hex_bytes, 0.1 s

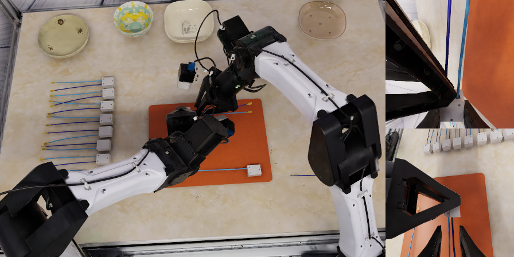R -9 749 351, -65 72 -25, -8 26 96, 24. L -54 761 338, -8 57 82, 5 82 -57, 24. Camera 853, -3 93 37, 100 4 0

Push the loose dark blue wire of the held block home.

7FE802804800800800BEC800800800800800800FFF
